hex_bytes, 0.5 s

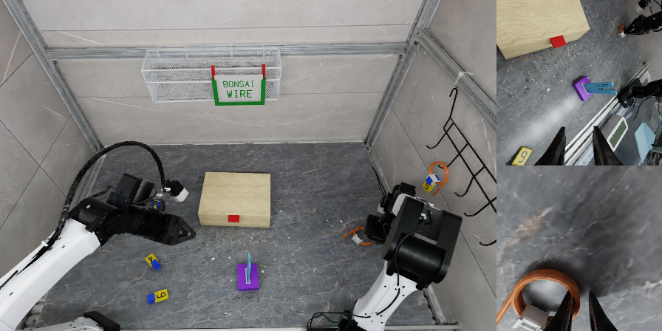R 403 870 429, 0 99 12, 94 4 -35, 19. L -163 667 345, 65 74 17, 73 -54 -42, 29. Camera 885, -1 76 65, 100 1 0

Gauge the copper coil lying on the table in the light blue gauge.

7F77FD7FF7FB806807FFF800800800800800800AFA
